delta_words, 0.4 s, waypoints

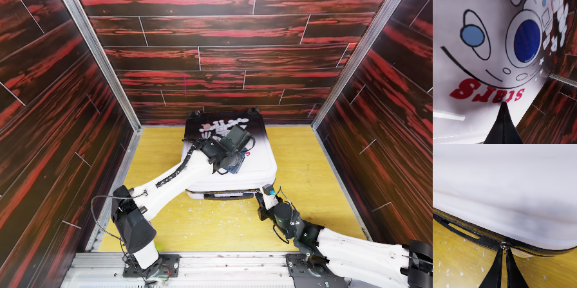R 171 692 280, -39 40 83, 90 0 43, 8. L 86 558 377, 36 79 49, 44 -61 66, 0. Camera 797, -1 78 63, 100 1 0

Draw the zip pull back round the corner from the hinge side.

R left 41 up 7 away 1 tipaway 2 cw 3 tipleft 2 close 8 L left 2 down 10 near 3 tipnear 1 tipleft 2
